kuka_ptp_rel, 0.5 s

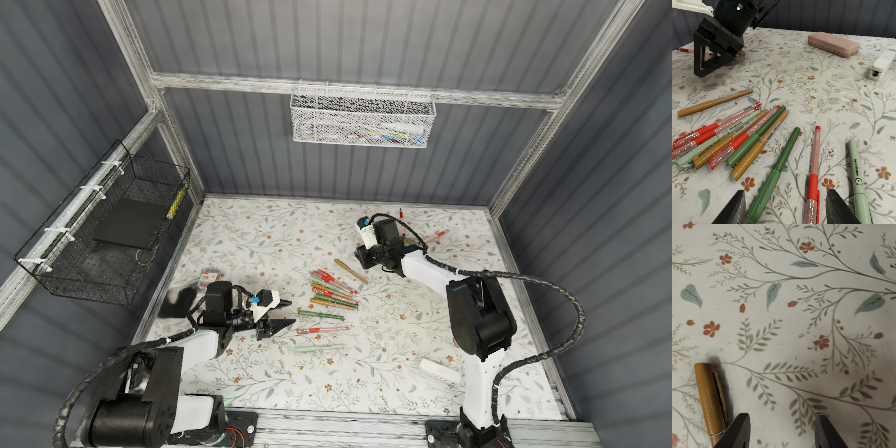R joints 24 120 83 -11 -7 -3, 486 -55 57, 55 39 -74, 52 -85 -6, 39. L joints 0 80 19 23 68 37, 254 151 97, 30 -92 -25, -95 -31 0, 50. Camera -69 31 871, 63 0 -77, 4 -100 2

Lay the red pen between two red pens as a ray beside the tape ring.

R: PTP_REL {A1 2.61, A2 -0.81, A3 -9.89, A4 3.18, A5 -5.88, A6 -9.77}
R: GRIP(39.8)
L: GRIP(50.3)
